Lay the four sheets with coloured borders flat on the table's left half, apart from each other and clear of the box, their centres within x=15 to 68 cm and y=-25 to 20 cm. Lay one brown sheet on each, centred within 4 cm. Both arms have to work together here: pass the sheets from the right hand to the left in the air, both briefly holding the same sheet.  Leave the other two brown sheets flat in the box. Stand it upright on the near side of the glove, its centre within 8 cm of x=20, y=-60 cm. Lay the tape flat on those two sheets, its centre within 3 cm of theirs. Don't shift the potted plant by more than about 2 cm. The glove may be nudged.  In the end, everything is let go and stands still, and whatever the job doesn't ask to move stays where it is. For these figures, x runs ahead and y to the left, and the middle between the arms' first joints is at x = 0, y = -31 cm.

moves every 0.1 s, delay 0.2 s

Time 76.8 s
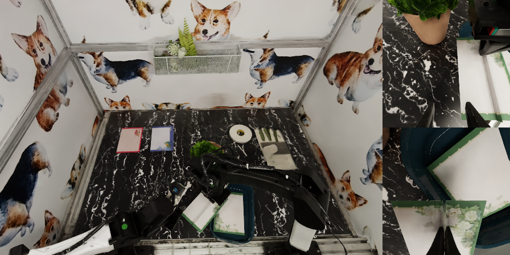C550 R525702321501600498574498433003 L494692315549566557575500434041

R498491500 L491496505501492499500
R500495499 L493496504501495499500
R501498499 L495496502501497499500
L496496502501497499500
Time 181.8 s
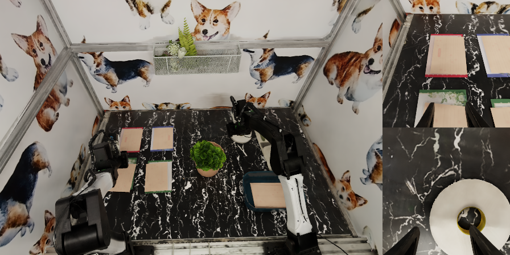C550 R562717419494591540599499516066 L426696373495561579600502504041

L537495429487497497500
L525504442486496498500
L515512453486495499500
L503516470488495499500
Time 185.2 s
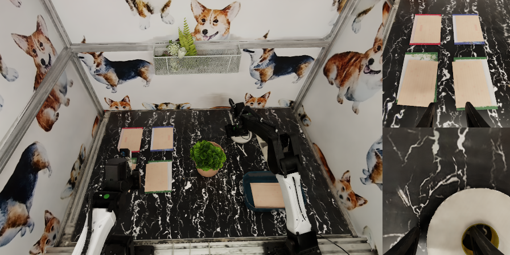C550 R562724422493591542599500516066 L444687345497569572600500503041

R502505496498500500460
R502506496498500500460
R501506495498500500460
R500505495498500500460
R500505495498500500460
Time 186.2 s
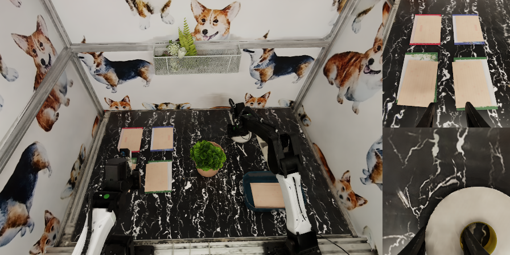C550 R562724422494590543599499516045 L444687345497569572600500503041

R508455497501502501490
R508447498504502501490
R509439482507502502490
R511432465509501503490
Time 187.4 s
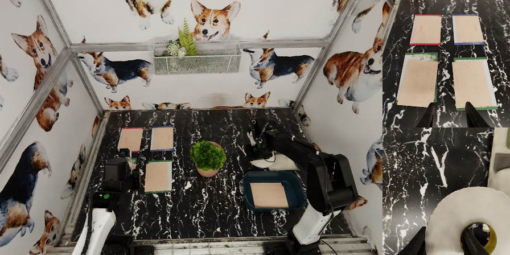C550 R576706371498596529599497514045 L444687345497569572600500503041

R511468441512506503490
R514474440510508502490
R513479455509508501490
R512482468508508501490
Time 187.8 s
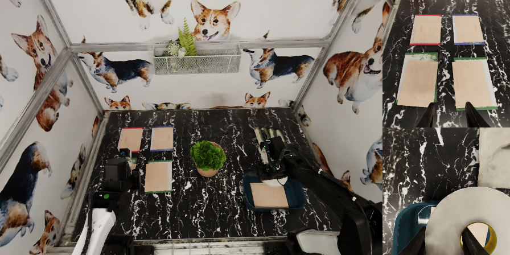C550 R581700347497594535599499511045 L444687345497569572600500503041

R507484488507506501490
R503485500507504501490
R500484508508503501490
R499483511509502501490
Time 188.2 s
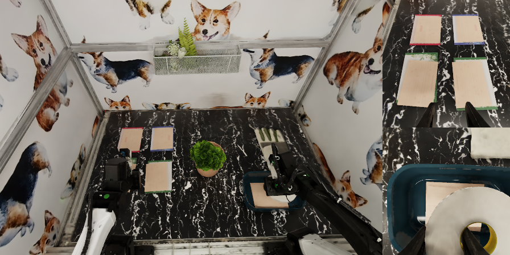C550 R584699334499594535600499506045 L444687345497569572600500503041

R499483512509502501490
R499483512509501501490
R499483512509501501490
R498485512508501501490
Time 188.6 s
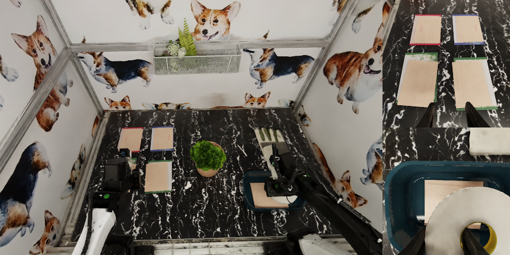C550 R585699333500594534600499504045 L444687345497569572600500503041

R497487511506500501490
R498492508504500501490
R499496504
hold
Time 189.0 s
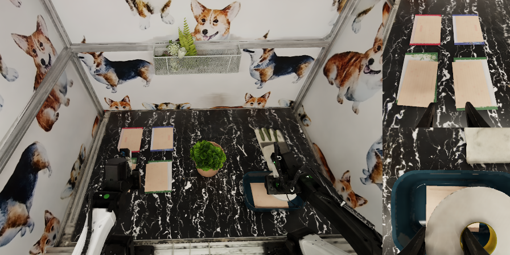C550 R585696335499592540600499503045 L444687345497569572600500503041

hold
hold
R499508500
R498516500
R496536500
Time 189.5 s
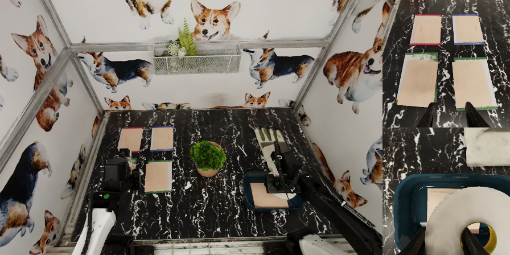C550 R584695336499591541600500503045 L444687345497569572600500503041

R495554498498501499490
R495559498
R495553502
R496536506503502501490
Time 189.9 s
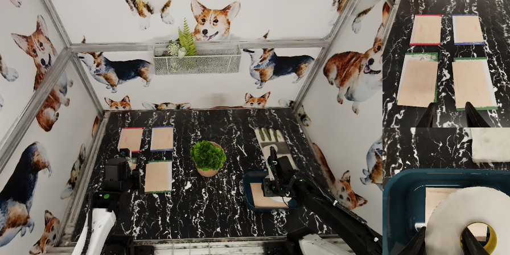C550 R583706335499592540600499504045 L444687345497569572600500503041

R496526507504502502490
R497518506504502502490
R499518502
R500515498
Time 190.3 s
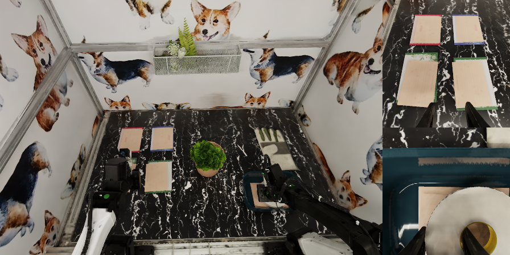C550 R582717336500591540600499503045 L444687345497569572600500503041

R501512496
R501509496498500499517
R502509494498500499517
R503509493497500498516
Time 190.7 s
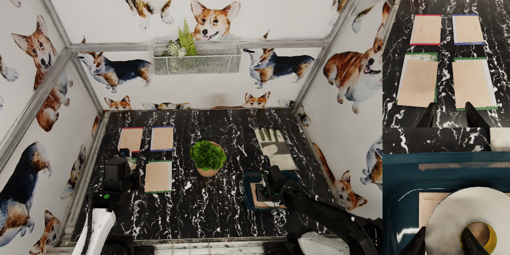C550 R581719338498590543600501502045 L444687345497569572600500503041

R503509492497500498500
R503500492497500499500
R502490493
R504466496
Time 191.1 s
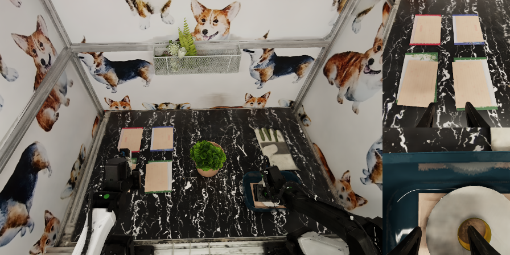C550 R581720338499590543600500502061 L444687345497569572600500503041

R504445499
R507432500
R512434494497499499500
R513454486493498498500
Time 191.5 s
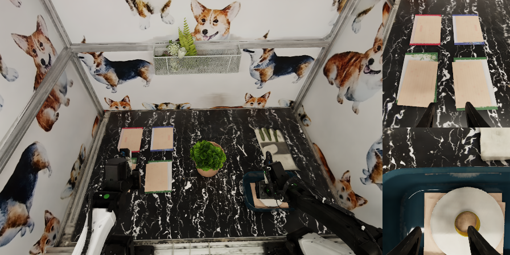C550 R582708339499589545600501501061 L444687345497569572600500503041

R510469483491497498500
R506487483491496499500
R503495486493497500500
R500498490495497500500
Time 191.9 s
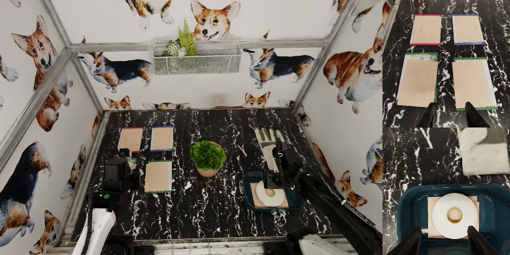C550 R585692339501589546600500500061 L444687345497569572600500503041

R498497494497497501500
R498496497499497501500
R498495498499497502500
R497495499
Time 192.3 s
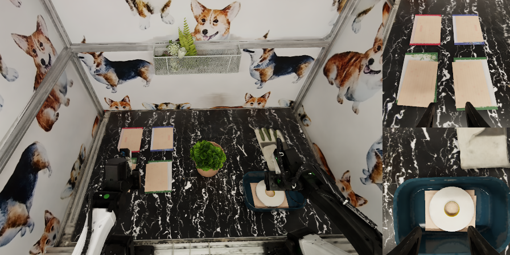C550 R586692337502591542600498500061 L444687345497569572600500503041

R498496499
R499498500
hold
hold
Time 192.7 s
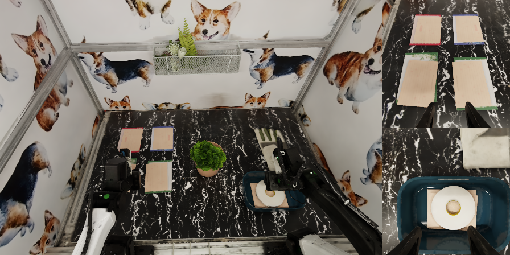C550 R585691337499591541600500503061 L444687345497569572600500503041

hold
hold
hold
hold
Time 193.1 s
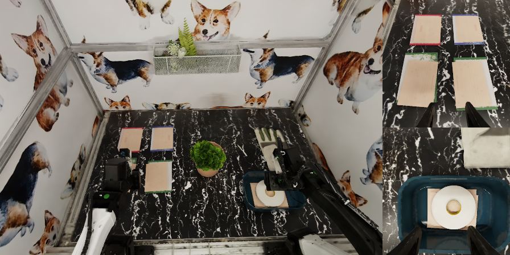C550 R585691336499591541600500503061 L444687345497569572600500503041

hold
hold
hold
hold
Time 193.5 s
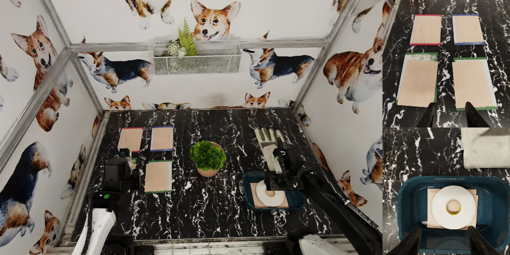C550 R585691336499591541600500503061 L444687345497569572600500503041

hold
hold
hold
hold
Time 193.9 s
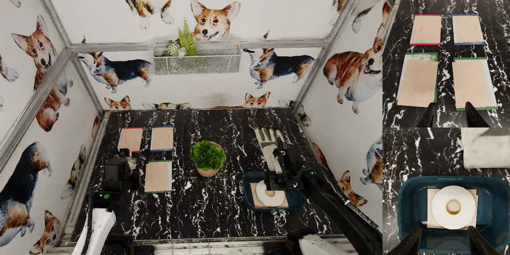C550 R585691336499591541600500503061 L444687345497569572600500503041

done
